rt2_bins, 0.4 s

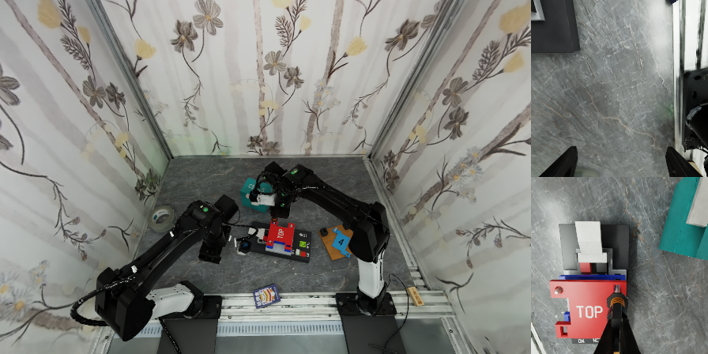R 287 5 172, 4 21 -98, 98 -21 0, 7. L 153 211 159, -1 2 -100, -98 21 1, 80. Camera -130 52 908, 63 -1 -78, -2 -100 0

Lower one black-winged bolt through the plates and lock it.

0 129 128 119 128 128 128 255 128 128 128 128 128 128 43
